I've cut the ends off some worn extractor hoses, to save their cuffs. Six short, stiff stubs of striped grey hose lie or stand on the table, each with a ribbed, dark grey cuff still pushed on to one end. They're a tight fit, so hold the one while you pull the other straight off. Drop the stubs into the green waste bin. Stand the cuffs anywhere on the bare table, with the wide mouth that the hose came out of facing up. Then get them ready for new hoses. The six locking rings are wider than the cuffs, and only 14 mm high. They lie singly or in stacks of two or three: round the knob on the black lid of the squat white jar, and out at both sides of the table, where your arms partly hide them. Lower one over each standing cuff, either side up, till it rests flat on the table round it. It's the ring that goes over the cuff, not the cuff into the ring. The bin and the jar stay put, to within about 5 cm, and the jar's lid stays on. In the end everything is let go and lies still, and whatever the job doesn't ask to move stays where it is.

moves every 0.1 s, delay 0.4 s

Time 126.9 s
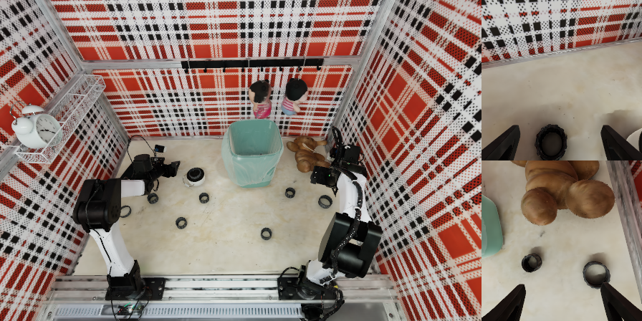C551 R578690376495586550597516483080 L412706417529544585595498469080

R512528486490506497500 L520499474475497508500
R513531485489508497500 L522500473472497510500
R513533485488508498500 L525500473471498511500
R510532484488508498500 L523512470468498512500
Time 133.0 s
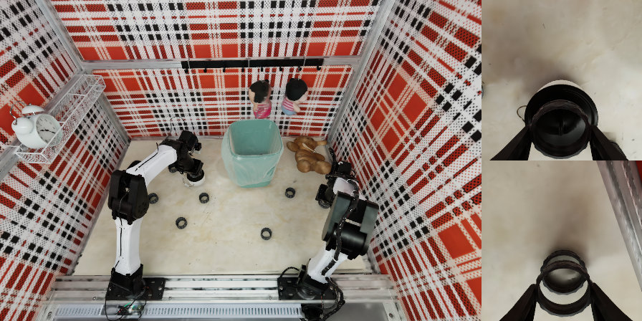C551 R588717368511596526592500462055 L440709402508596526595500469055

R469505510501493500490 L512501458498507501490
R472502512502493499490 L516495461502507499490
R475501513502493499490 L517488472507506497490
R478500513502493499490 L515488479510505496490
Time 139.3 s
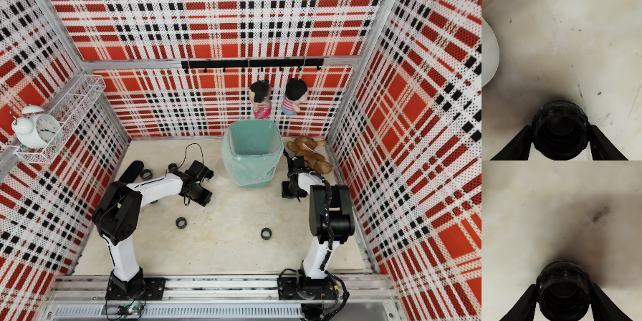C551 R552724380500596528600500502055 L451724373513596524587501451055

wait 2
R500499500500500500526 L500500501500500500526
R500499500500500500526 L500500501500500500526
R500499500500500500523 L500500501500500500523
L501498501
L501497501
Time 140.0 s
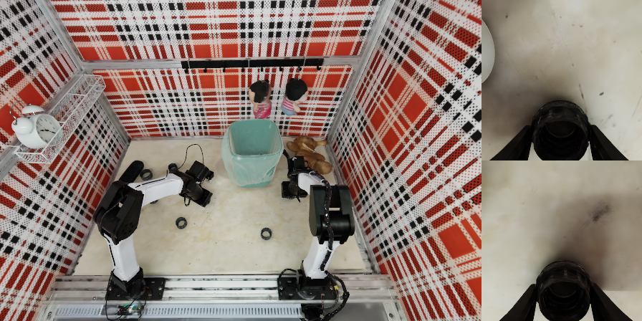C551 R552725380500596527600500502056 L451725373512596523587501451056

L501497501
R500490500 L500487501
R500480500 L500477501
R503465500 L496462499500497500500
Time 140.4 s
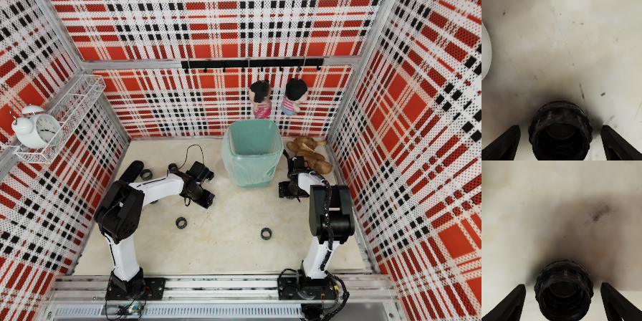C551 R552725380500596527600500502080 L451726373512597523587501451080

R506451502 L491450496500495500500
R516454498505503500500 L475457491500493500500
R524465492505505501500 L462468488500491500500
R532479485504507501500 L451482486499489500500
R532491483502507501500 L447497482497489501500
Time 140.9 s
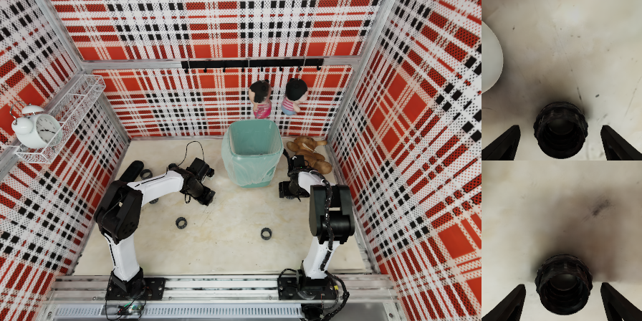C551 R552722379500597525600500502080 L452721374512597523587501451080

R528495483502506502500 L450503481497490501500
R526493487503505502500 L452502482499491501500
R518491493504503501500 L468499487500495500500
R517490496505503500500 L470497490502495499500
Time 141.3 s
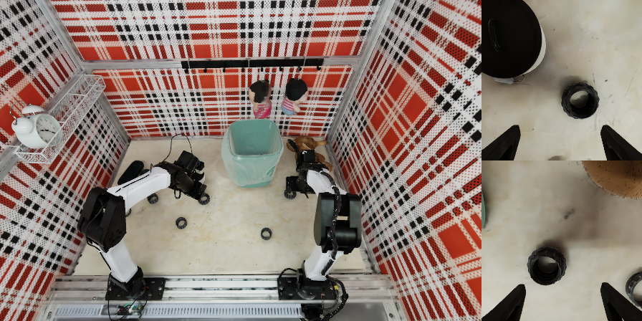C551 R559713378500596529600501496080 L442710374511596526591500459080

R517491496505504500500 L467498491502494499500
R521493494505505500500 L459501488501492499500
R525493494505507500500 L455500488501490499500
R525494495505507500500 L457500489502490499500
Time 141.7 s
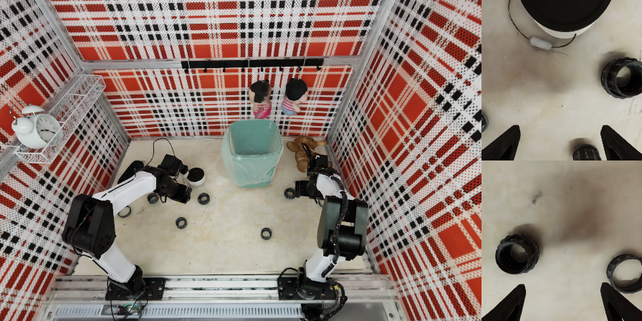C551 R567714373501596528599502489080 L428712370507597524595501469080

R521493496505506499500 L464500489502492499500
R521494496505507499500 L463499489502491499500
R521495496504507499500 L463499490502490499500
R519494498504507499500 L470499491502492499500
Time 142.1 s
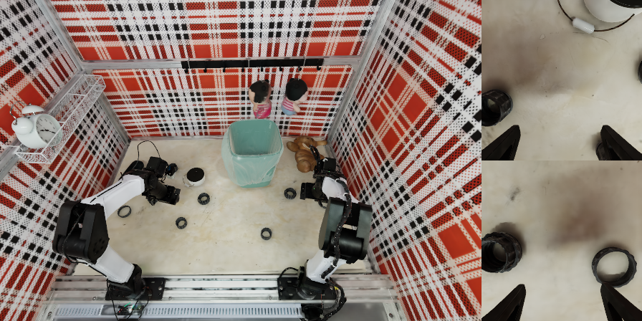C551 R574715370502596529599503483080 L414713368504597524598501479080

R520496499503509498500 L469499490502491499500
R520499500501511498500 L467500489502490499500
R522500502498512497500 L462499488502488499500
R524501505496512497500 L462499489502487499500
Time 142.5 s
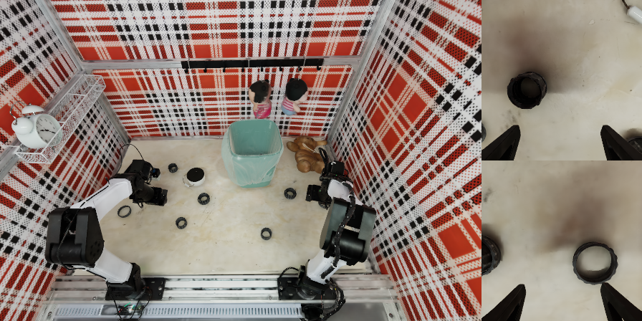C551 R580716368504596529597504476080 L401713365501597525600502491080

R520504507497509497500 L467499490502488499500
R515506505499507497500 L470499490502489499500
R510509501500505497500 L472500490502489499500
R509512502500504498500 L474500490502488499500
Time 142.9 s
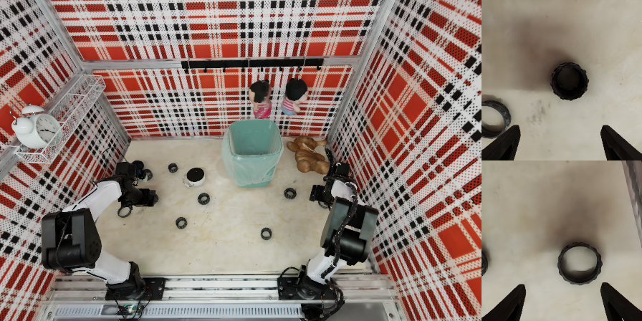C551 R584717367506596528595503469080 L389714363497597525600502504080

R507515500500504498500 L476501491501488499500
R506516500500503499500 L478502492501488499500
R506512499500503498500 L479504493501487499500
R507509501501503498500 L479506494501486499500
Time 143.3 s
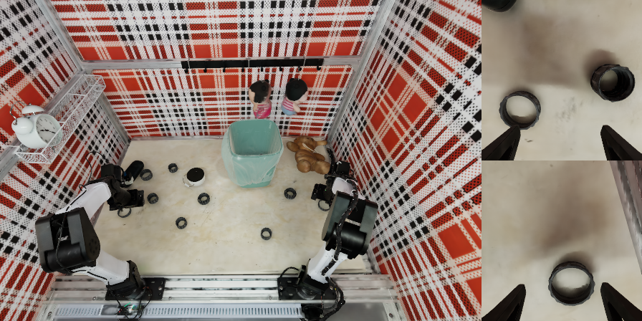C551 R587719369509596526594501465080 L377713361494597525598502518080

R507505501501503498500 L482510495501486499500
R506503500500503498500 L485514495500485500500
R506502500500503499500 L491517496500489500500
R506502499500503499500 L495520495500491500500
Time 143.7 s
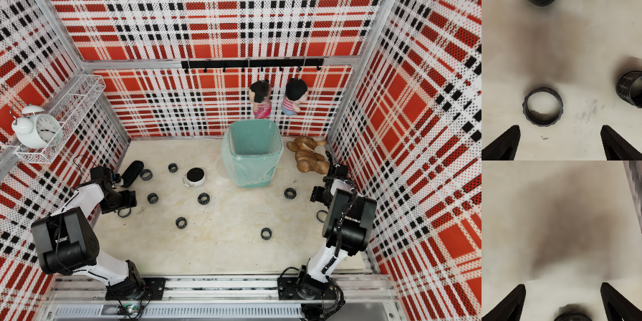C551 R587723369509596526593501464080 L370713359491596525596501529080

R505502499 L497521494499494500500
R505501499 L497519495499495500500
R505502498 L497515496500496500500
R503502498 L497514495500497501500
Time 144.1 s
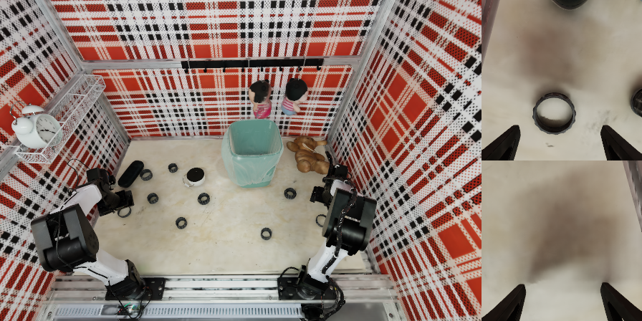C551 R587724369509596526593501464080 L366717359489596525592500539080

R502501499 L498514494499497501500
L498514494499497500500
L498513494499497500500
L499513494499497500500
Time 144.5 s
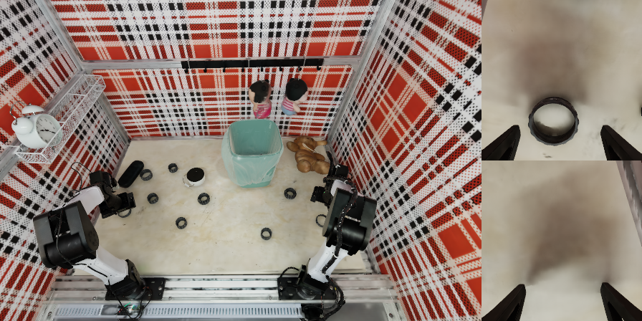C551 R588724369510596526593501462080 L366720359489596525591500541080

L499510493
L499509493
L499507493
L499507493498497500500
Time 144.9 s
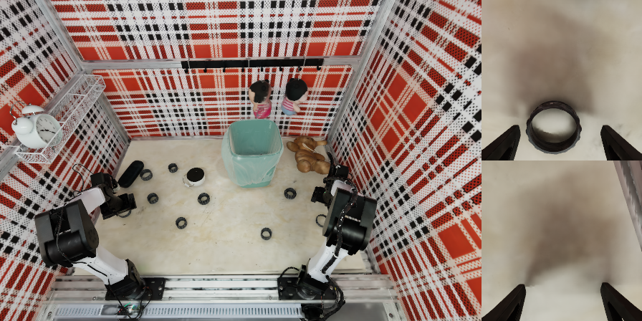C551 R589725369511596526592500462080 L366723359489596526591500541080

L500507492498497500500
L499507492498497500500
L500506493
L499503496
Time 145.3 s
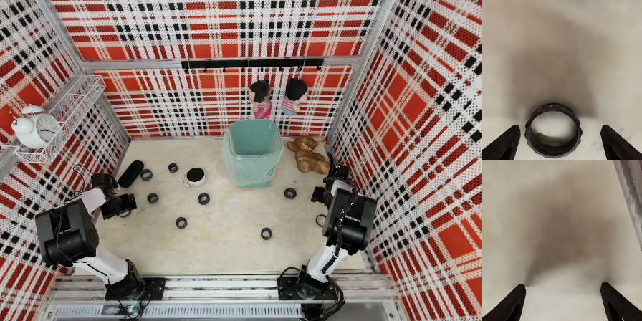C551 R589725369511596526592500462080 L366723360489596526591500541080

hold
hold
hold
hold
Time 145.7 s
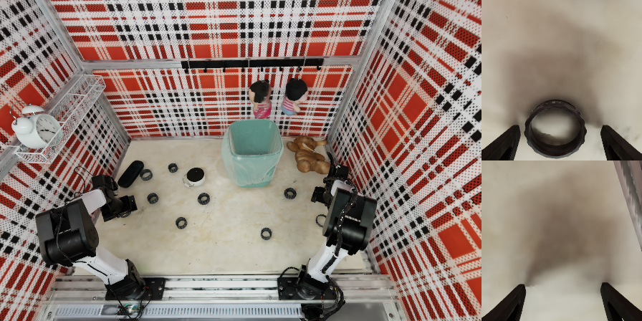C551 R589725369511596526592500462080 L366725358488596524590500543080

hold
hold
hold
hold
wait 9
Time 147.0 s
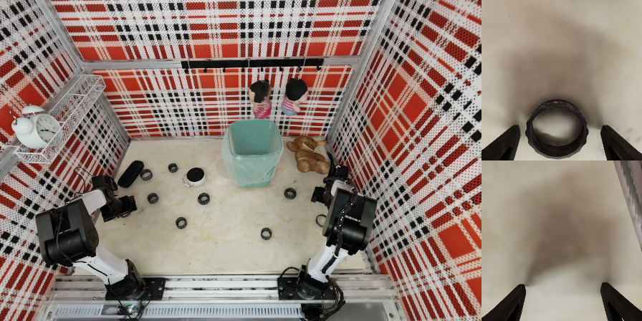C551 R589725369511596526592500462080 L365725358488596524590501543080

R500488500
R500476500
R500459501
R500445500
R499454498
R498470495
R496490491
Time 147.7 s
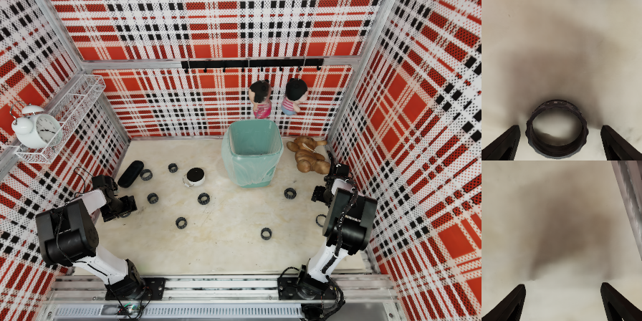C551 R589722369510596524592500462080 L365725358488596524590501543080

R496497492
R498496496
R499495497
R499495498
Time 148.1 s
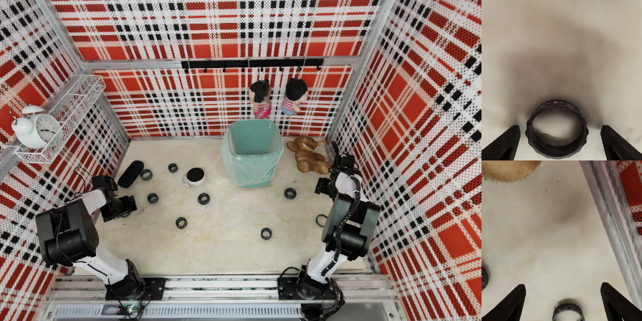C551 R589710371511596527592500462080 L365725358488596524590501543080

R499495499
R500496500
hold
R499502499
